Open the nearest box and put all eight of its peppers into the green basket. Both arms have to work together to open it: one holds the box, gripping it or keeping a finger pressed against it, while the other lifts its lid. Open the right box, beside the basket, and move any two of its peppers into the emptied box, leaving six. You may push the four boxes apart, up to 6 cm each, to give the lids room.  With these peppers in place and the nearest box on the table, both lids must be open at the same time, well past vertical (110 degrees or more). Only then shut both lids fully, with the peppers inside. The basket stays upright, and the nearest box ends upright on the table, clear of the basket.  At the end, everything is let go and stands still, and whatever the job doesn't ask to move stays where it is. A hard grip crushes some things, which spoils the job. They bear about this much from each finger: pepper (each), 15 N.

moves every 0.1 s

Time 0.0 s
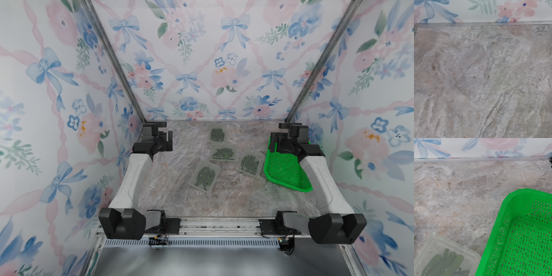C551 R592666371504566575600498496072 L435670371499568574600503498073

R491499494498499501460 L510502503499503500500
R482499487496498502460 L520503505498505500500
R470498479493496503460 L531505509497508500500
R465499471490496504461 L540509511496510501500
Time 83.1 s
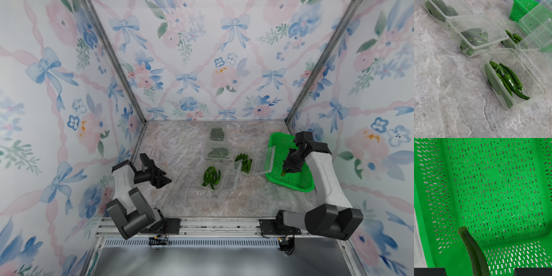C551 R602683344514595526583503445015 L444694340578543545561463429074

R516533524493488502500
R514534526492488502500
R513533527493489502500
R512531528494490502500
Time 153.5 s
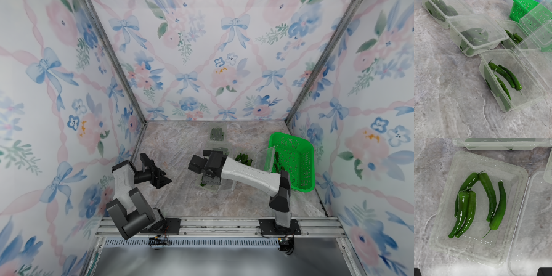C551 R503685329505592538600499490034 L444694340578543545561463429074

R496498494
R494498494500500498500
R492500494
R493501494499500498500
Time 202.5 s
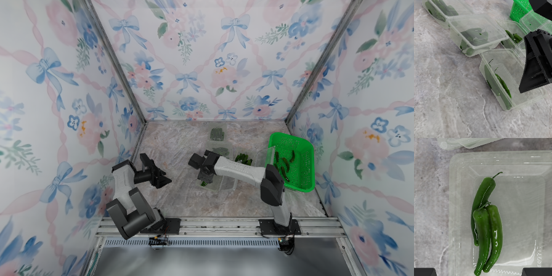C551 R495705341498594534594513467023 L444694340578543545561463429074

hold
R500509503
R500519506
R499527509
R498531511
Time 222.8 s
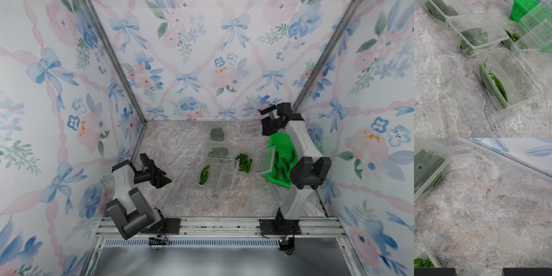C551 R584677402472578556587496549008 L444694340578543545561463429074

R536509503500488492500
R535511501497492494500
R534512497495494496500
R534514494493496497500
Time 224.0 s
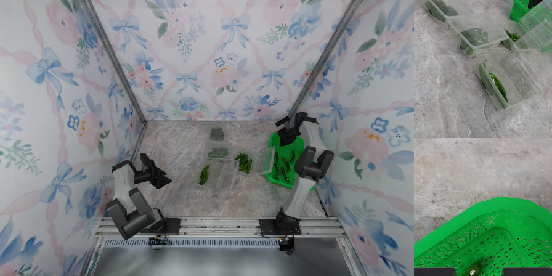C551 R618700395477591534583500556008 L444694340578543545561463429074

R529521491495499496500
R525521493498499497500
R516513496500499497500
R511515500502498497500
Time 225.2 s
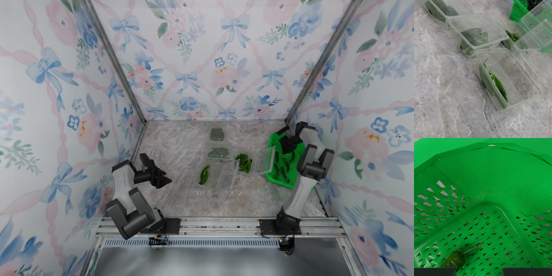C551 R625716391478593529583502556008 L444694340578543545561463429074

R504506506503500498500
R504504506
R504503505502500498512
R503501504502500499512
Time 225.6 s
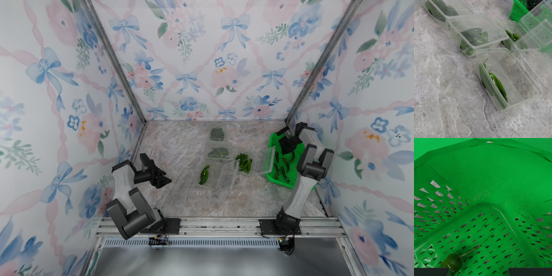C551 R625717391479593530583501556017 L444694340578543545561463429074

R503500504501500499508
R503500503
R503500503
R503499503
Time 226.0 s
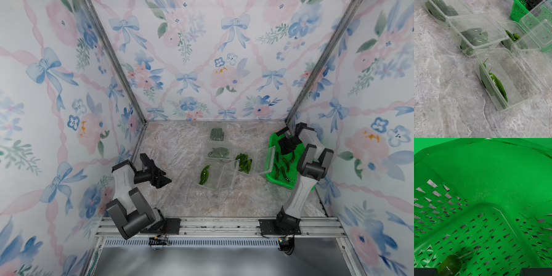C551 R625718391478593530582501557021 L444694340578543545561463429074

R503497503
R503496503
R502497503502500499504
R502497503
R501497502
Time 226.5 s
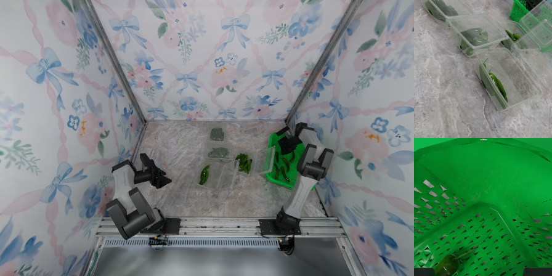C551 R626718392479593531582500557023 L444694340578543545561463429074

R501498501
R500498501
R500498501
R500498500
R500498500
R500498500
R500498500
R500498500
R500498500
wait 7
R500487500
R499476500
R498464498
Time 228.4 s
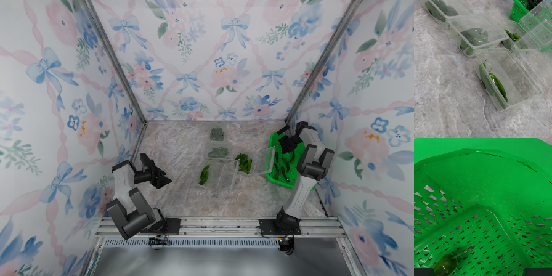C551 R627715393480592532582498557023 L444694340578543545561463429074

R495457495
R488455487498501501510
R482456482497501501510
R477458478500505502506
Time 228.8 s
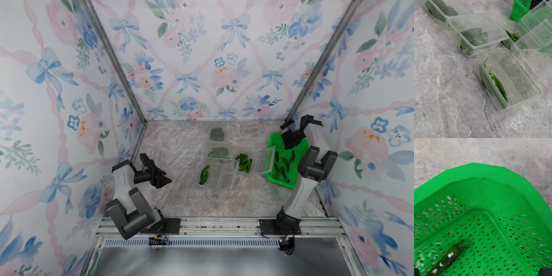C551 R626701393481592535583496556035 L444694340578543545561463429074

R474461477503509502500
R471464478505511502500
R471467480506512502500
R472470485506513502500
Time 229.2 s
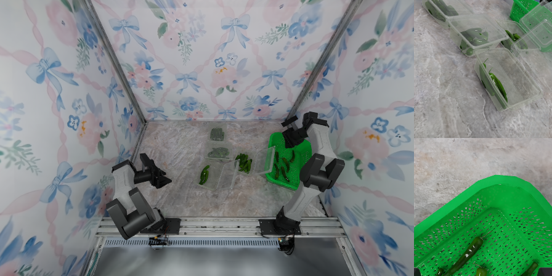C551 R620688386484589542587493549034 L444694340578543545561463429074

R473473486506513502500
R472475486506512503500
R470477485506512503500
R467479484506512503500
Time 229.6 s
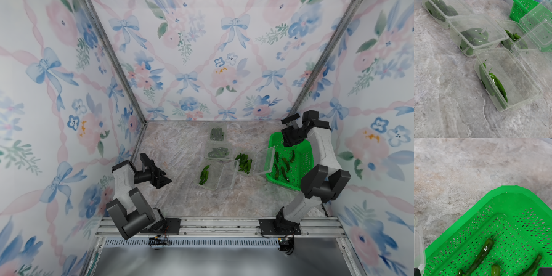C551 R611676381489585552592489538034 L444694340578543545561463429074

R465482484505512502500
R463485484505512502500
R463488485505513502500
R463492485502511503500
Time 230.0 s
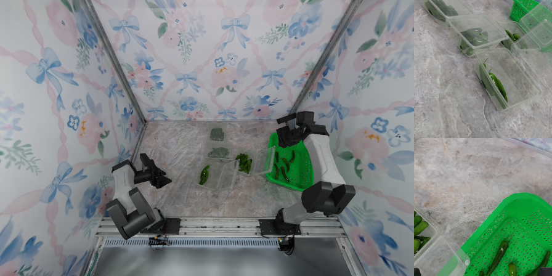C551 R599668376493580559594486530034 L444694340578543545561463429074

R463495485499509504500
R462498485496507504500
R461502482493506504500
R460503478492505504500
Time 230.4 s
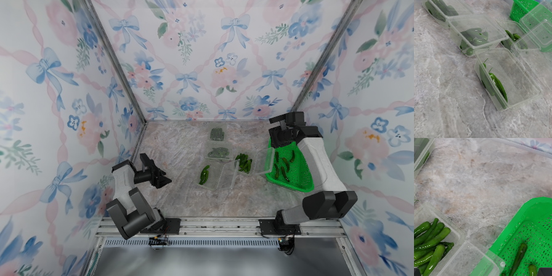C551 R587665373492580560595489528034 L444694340578543545561463429074

R460502477492505504500
R460500477493505503500
R460499478493505503500
R460501478493505503500
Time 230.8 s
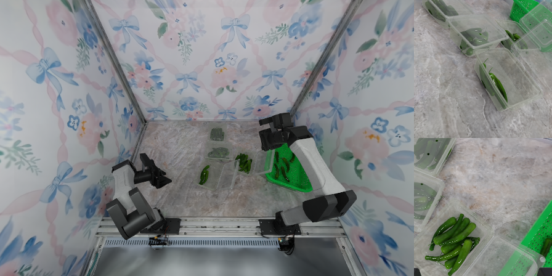C551 R574664369490582556596492528034 L444694340578543545561463429074

R461503478493505503500
R462506479493505502500
R461508479493505502500
R461508480493506502500
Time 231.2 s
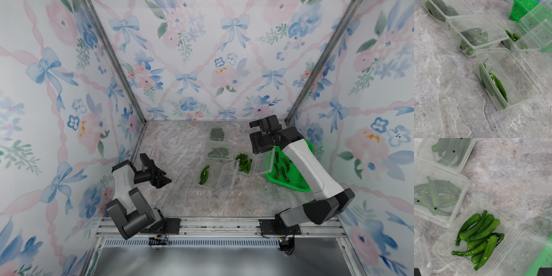C551 R559664362488583554596496528034 L444694340578543545561463429074

R461510481492506502500
R461513482492506501500
R461515482491505501500
R461517481491505501500
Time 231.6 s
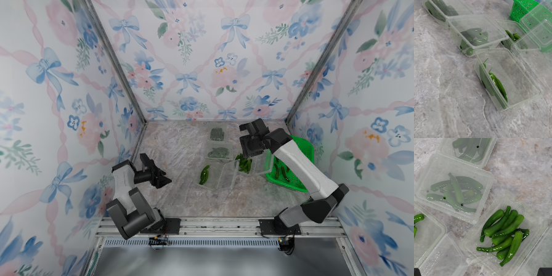C551 R546665357485585551596500528034 L444694340578543545561463429074

R462517481491505501500
R462517480493507500500
R462517480494508499500
R463519479495510498500
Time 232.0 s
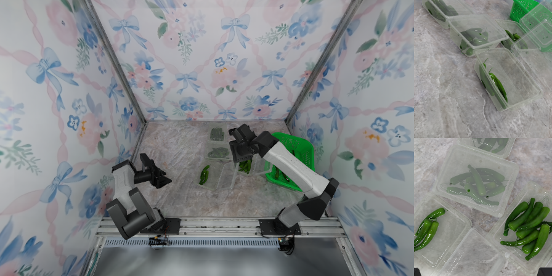C551 R534668351485587547597503526034 L444694340578543545561463429074

R464520480497511498500
R466522480498513497500
R466522480498514497500
R467524480499514497500
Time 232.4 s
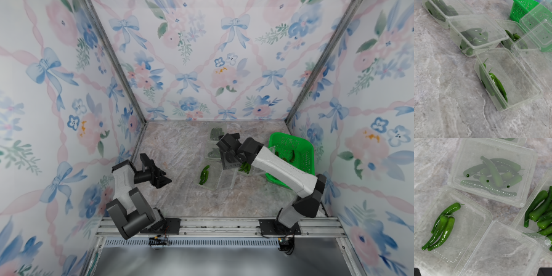C551 R522672345489587548598502519034 L444694340578543545561463429074

R468525480499515496500
R471526478499515496500
R471527478500515496500
R472528477500515496500
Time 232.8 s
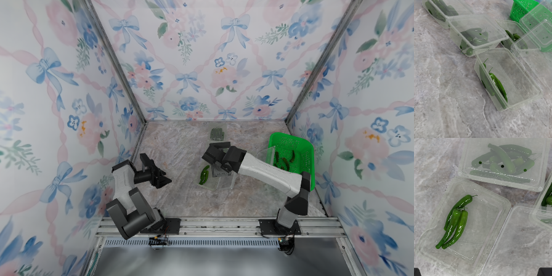C551 R511678338495587549600500509034 L444694340578543545561463429074

R474527478500514496500
R482522485500512497500
R486520487500511497500
R489518488501510497500
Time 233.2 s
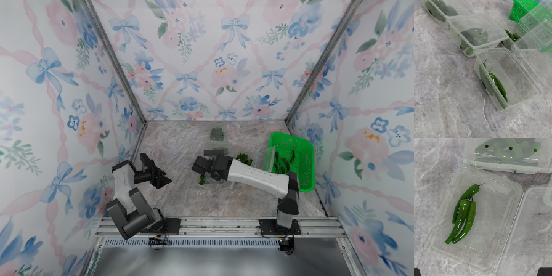C551 R505683333500587550600500500034 L444694340578543545561463429074

R487518488501509496500
R488519487500507496500
R492516490499505496500
R496515493499505496500
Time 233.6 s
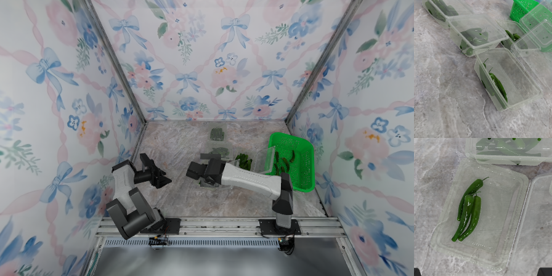C551 R501685330503586550600500495034 L444694340578543545561463429074

R497513494500504496500
R495514493500504496500
R494515491500503495500
R494516491499503495500
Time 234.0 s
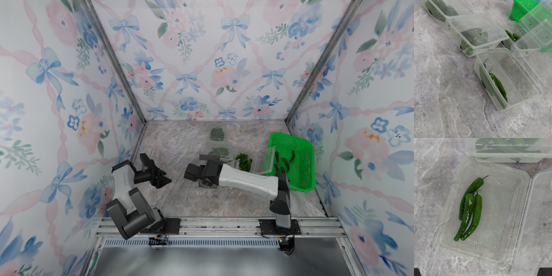C551 R499686329504586551600500492034 L444694340578543545561463429074

R495516491499503495500
R498514493499503495500
R500513494499502496500
R501511496500501496500
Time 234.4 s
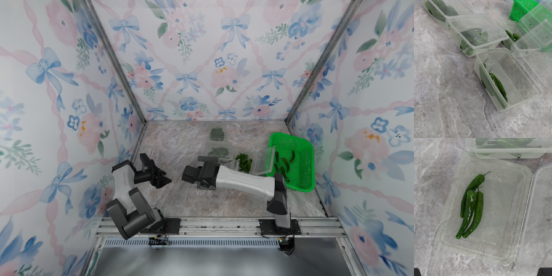C551 R498687328506586550599499490034 L444694340578543545561463429074

R501511496500501496500
R501511496500501496500
R501511496499501496500
R501511496499500496500
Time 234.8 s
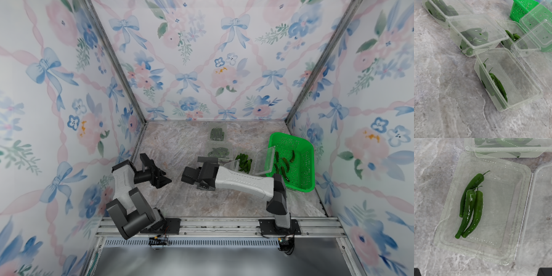C551 R498688327507586550599498489034 L444694340578543545561463429074

R502509497499500497500
R502504499
R502501500
R502501500
R502501500
hold
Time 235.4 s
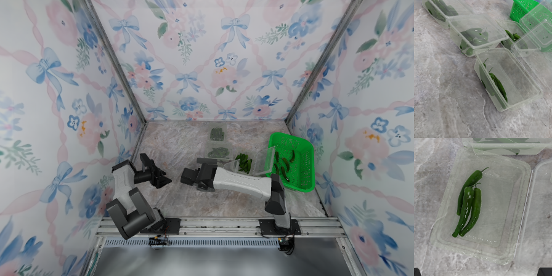C551 R498690327509586550599496489034 L444694340578543545561463429074

hold
hold
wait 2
R500503510500504502495
R500506520500508505495
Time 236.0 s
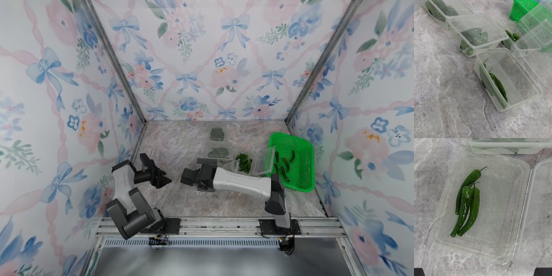C551 R499690327510586550599496489029 L444694340578543545561463429074

R498511530500512508500
R496513539499516511500
R493513542499518514500
R489513540499517516500
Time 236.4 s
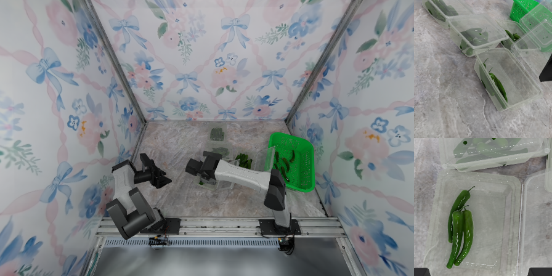C551 R502694339512587549596502473027 L444694340578543545561463429074

R488517538499516515500
R487517536498514514500
R486514526498510511500
R487513523498508510500
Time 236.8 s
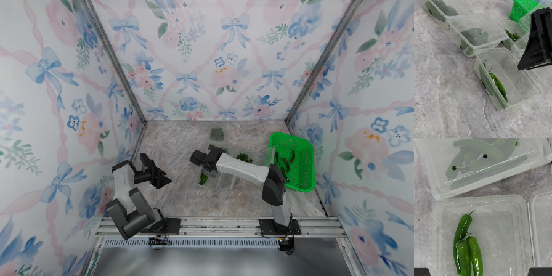C551 R503698350511588547590510459027 L444694340578543545561463429074

R487511520498507509500
R488510520499507509500
R488509517499506509500
R490507517499506508500
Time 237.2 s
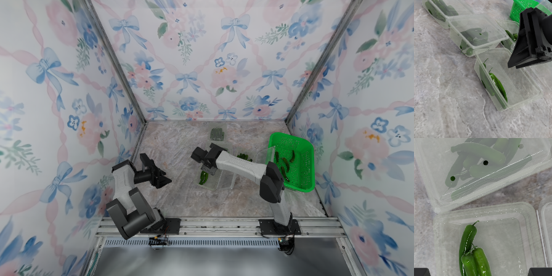C551 R502701355510588546587515453027 L444694340578543545561463429074

R490506515499505507500
R491507512498504506500
R491506512498504506500
R490503512499503507500
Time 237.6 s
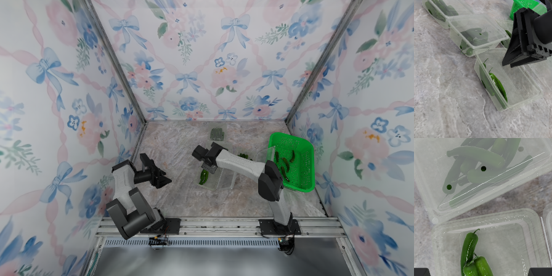C551 R503703358510589545585516449027 L444694340578543545561463429074

R490502513500503507500
R489501511500503507500
R489501508499502506500
R490501506499501505500
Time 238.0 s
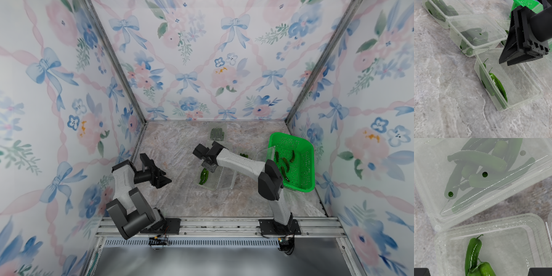C551 R502704360509589545583518447027 L444694340578543545561463429074

R490501505499501504500
R490499505500501504500
R491498505500501505500
R491498504500500504500
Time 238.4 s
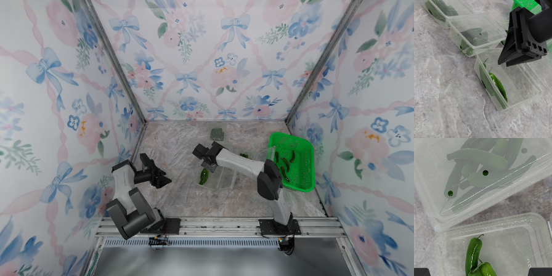C551 R502704360509589544583518447027 L444694340578543545561463429074

R492498504500500504500
R494498503
R497500502
hold
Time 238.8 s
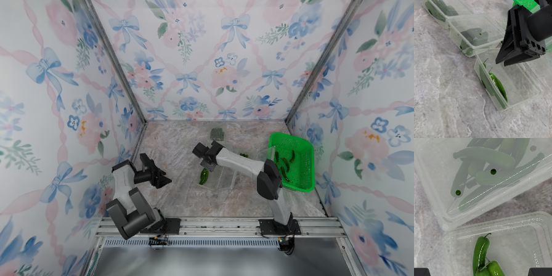C551 R500704361506589545582521447027 L444694340578543545561463429074

hold
hold
hold
R501509503
R501516508
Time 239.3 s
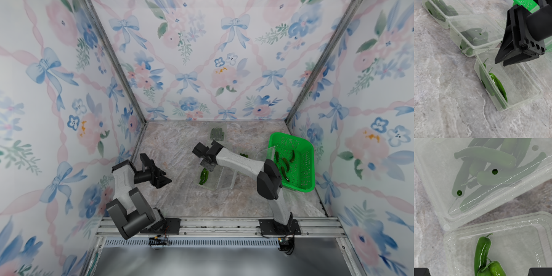C551 R499704362505589545582522447027 L444694340578543545561463429074

R502525511
R503529512
R504525507
R502520505
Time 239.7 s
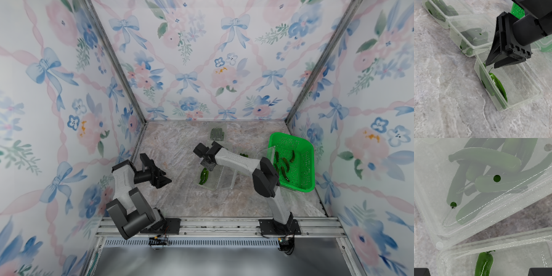C551 R500711366506589544581521445027 L444694340578543545561463429074

R501516504
R501512502
R503514502
R504514501
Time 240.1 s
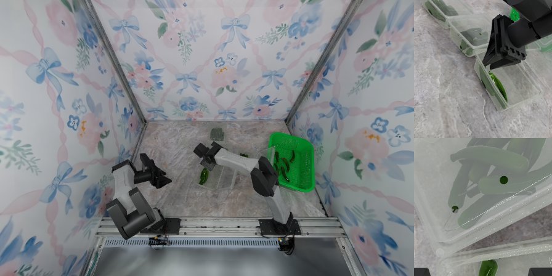C551 R499713368505589545581523446027 L444694340578543545561463429074

R504514501
R504515501499499498500
R505515500499499498500
R505515500499498498500
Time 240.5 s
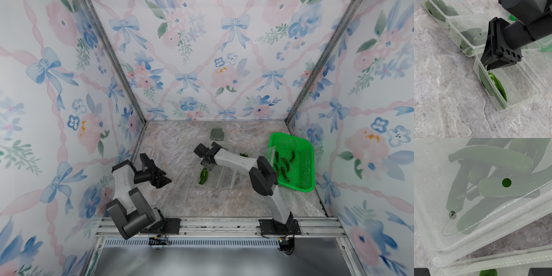C551 R499716369505589545581523445027 L444694340578543545561463429074

R505513499498498497500
R504510499499498497500
R504508498499498498500
R503504498
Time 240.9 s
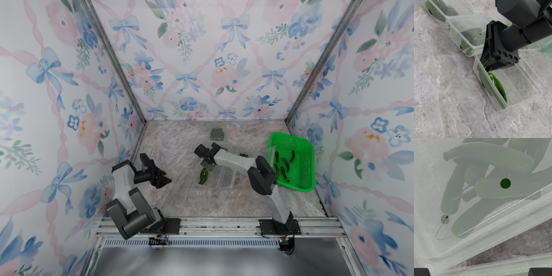C551 R500718369506589545581522446027 L444694340578543545561463429074

R503503498
R504503497
R504503497
R504502497
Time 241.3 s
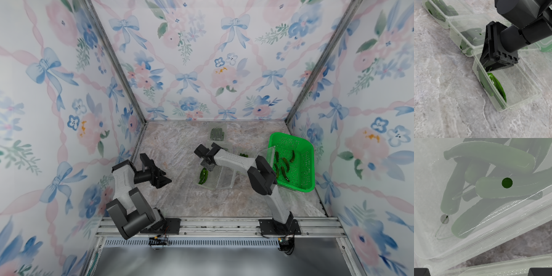C551 R500719369505589545581522446027 L444694340578543545561463429074

R503501498
R503501498
R503501498
R503501498
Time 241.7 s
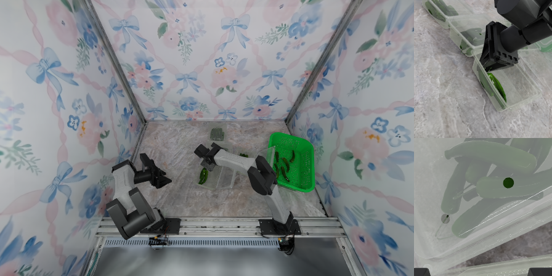C551 R500719369505589545582522447027 L444694340578543545561463429074

R503501498
R503501498
R503501498
R503501498
R503501498
R503500498
R503501498499500498495
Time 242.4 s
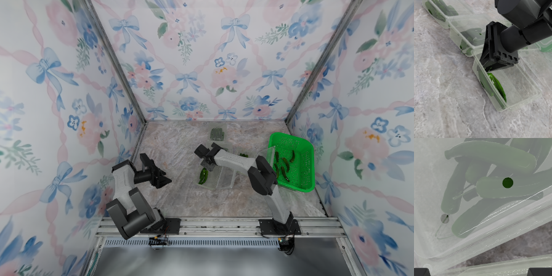C551 R500719369505589545582523447027 L444694340578543545561463429074

R502501498499500498495
R502501498499501499495
R500499500500501500495
R500500500500501500495
